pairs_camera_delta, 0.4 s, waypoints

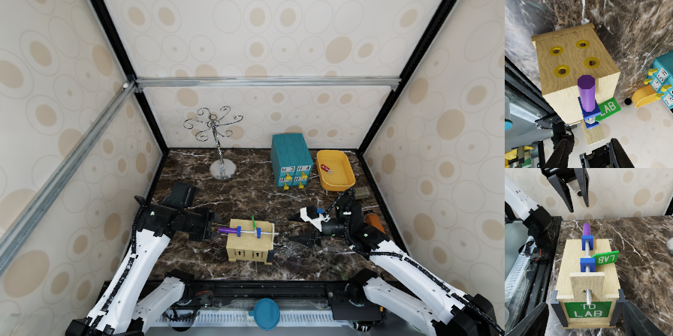R 132 203 699, -96 12 26, 9 -74 66, 66. L -115 199 695, 54 35 77, 9 -93 35, 35. Camera 883, 1 -65 -76

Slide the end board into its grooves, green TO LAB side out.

done
